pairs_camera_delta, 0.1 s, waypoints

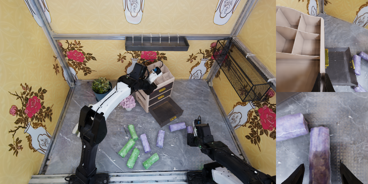R 338 278 888, 3 9 100, 100 1 -3, 61. L 100 -31 854, 67 8 74, 53 65 -55, 8. Camera 885, 1 -65 -76

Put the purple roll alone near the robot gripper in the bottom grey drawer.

R: position x=-3 y=-11 z=+21 rotation rx=+3.8 ry=-0.5 rz=+0.3 grip=+1 | L: position x=-4 y=+3 z=+0 rotation rx=-0.6 ry=-0.7 rz=+0.7 grip=-8
